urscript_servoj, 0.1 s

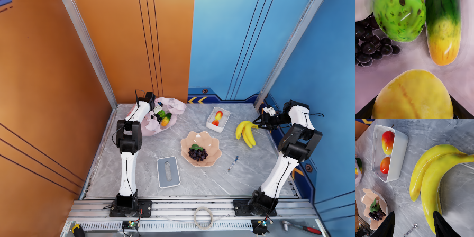R joints -29 128 115 -76 -38 -15, 432 -425 144, 33 54 -77, -12 -79 -60, 53. L joints -7 134 118 -59 2 25, 511 239 79, 25 -4 -97, -52 -85 -10, 82. Camera -142 78 876, 65 -1 -76, -1 -100 0
servoj([-0.5121, 2.2325, 2.0051, -1.3303, -0.6663, -0.2600]) # right
rq_move(113) # right
servoj([-0.1231, 2.3377, 2.0522, -1.0348, 0.0291, 0.4395]) # left
rq_move(36) # left

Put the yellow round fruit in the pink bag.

rq_move(110) # right
servoj([-0.1145, 2.3496, 2.0328, -1.0052, 0.0150, 0.4499]) # left
rq_move(51) # left
